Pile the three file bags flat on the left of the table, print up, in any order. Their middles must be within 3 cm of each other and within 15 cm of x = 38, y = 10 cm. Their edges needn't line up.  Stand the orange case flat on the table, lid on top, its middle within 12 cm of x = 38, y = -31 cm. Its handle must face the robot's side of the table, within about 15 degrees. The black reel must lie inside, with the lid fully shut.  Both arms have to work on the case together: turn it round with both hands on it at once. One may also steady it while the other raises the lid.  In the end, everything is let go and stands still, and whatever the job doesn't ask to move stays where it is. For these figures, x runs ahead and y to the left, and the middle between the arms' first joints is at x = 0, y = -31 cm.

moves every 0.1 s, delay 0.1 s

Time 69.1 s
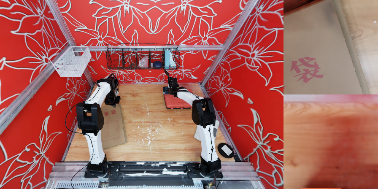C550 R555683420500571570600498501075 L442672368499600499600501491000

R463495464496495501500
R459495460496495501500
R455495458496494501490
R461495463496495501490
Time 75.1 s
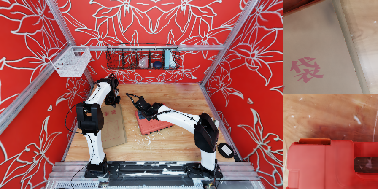C550 R497672355484585551595499532000 L442672368499600499600501491000

R500502500
R499502501
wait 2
R513502494496498498500
R527502487492497497500
R536501481488495496500
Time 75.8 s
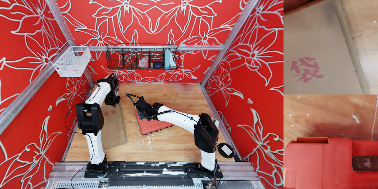C550 R500675353486586548595497532000 L442672368499600499600501491000

R541493479487494497500 L512502503501503500500
R539488478487493498500 L524504507501506500500
R538491475487492497500 L533505509502508499500
R538496473486492496500 L539506512502510499500
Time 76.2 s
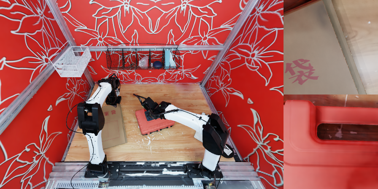C550 R513673349489592538594497534000 L447673368499600499599501486000

R540499471485492496500 L538503515504509499500
R540498471484492496500 L535501517505508499500
R540496471484492496500 L535501516505508499500
R540496471484491497500 L536502515504508499500
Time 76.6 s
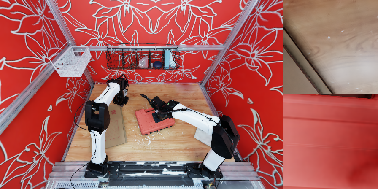C550 R526674343493596525592497538000 L459675372499600501597501475000

R540497470485491497500 L536503515504508499500
R541498469484491496500 L537503514504509498500
R538497470484491497500 L535502513503509498500
R534497471485492497500 L532501512503508498500
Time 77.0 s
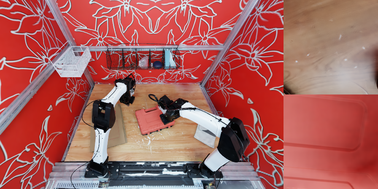C550 R539674337498599513591497542000 L470677375500600504594501466000

R527497474487493498500 L526500510502506499500
R519502476490493499500 L522501505501506499500
R513505479492494501500 L520501504500505499500
R510508481493495501500 L518501503500505499500
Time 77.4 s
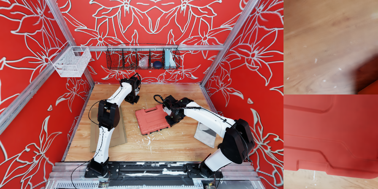C550 R547675332501600505589497546000 L478678378502600507592501461000

R507506485495496502500 L516500503500505499500
R504503489496497503500 L514500501500504499500
R503502490497497503500 L512500500500504499500
R502501492498498503500 L512500501500504499500
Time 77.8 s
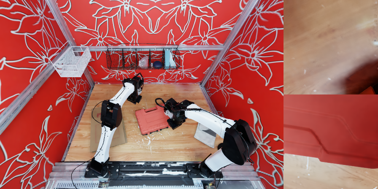C550 R550678329503600500588497547000 L482678379502600508591501458000

R502502492498498503500 L512500501500504499500
R502502492498498503500 L513500502500504499500
R501500494498498503500 L510499500499503500500
R500497495498498504500 L507499499
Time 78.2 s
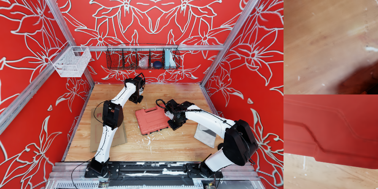C550 R551680328503600500588497548000 L485679380503600508590501456000

R498496496498498504500 L504499498
R498496495498498504500 L502499497
R497496495498498503500 L503499498
R497496495498498503500 L503499499
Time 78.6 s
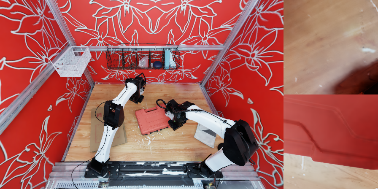C550 R551680328502600500587498548000 L485679380502600507589501455000

R498496496499499503500 L503499499
R499497496 L502500499
R501498497
R501500497
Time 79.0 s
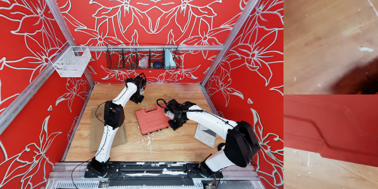C550 R550679328499600500587501549000 L485678380502600507589501454000

R502502497
R501502498
R501501499
hold
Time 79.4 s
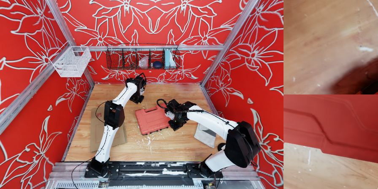C550 R551679327499600499587501549000 L486679380502600507589501454000

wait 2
R504509504500501499500 L502508496498501501500
R507517507500503500500 L503517491495501502500
R506524507 L503523490494501503500
R502527507 L502528491493501503500
R497524509 L500526490494500503500
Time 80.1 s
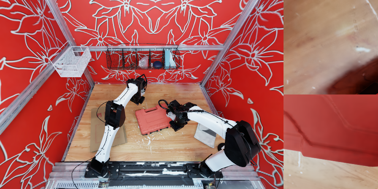C550 R553684327500600497589501546000 L487683378501600503588501453000

R495520512 L499522491496499502500
R494514516 L500515489
R494512516 L503509490
R495509517 L503500491
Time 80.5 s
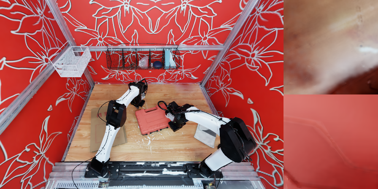C550 R553689329500600497588501547000 L486692374497600496588500452000

R495506520 L503491492504499498500
R496502524502501501500 L501484490505498498500
R497501525502502501500 L500485484503498499500
R500501528502504501500 L497487476
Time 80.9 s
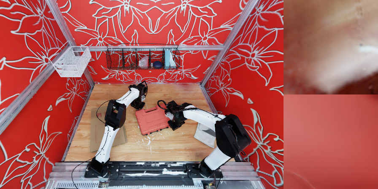C550 R553689331500600494589502546000 L486692373499600499588501452000

R501501535504505501500 L495489469
R501502545505505501500 L493491459499500500500
R501502551506506501500 L494493453499501500500
R498502555506505501500 L497494449499503499500
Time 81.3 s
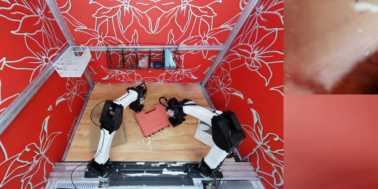C550 R555689338501600491592503540000 L483691364498600501588502452000

R495502558507504502500 L502496447499504499500
R493502550507502502500 L505497456499504498500
R489503549506501501500 L509497456499505498500
R486504549505500501500 L511497456500506497500
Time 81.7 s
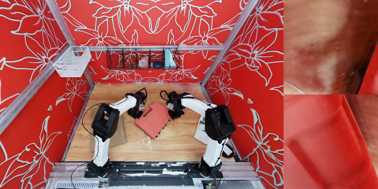C550 R556688351501600494594501535000 L482691350496600500585503447000

R486505543504500501500 L510496463500505497500
R482506543504499502500 L513495462500507497500
R477506542503498502500 L516496462500509496500
R477506536503498503500 L514496466500508496500
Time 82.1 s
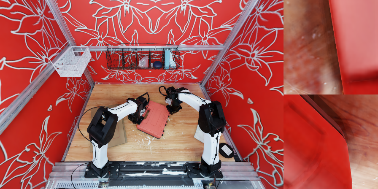C550 R554688363503600495594499534000 L484691340495600501581504441000

R470508536503497503500 L520497463499510496500
R465508532501496503500 L524497464499512496500
R466508527501496503500 L521498469499510496500
R459510522502494504500 L526497468499512495500
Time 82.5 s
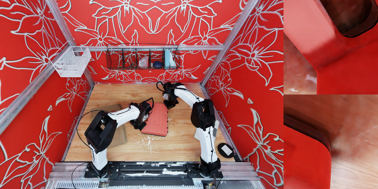C550 R549687376502600499594498535000 L489690330494600500573504432000

R454510516502493504500 L530497468500512495500
R458510513502494504500 L526497473500510495500
R452511511505493506500 L532497474500511495500
R449512507506492508500 L535497478500511495500
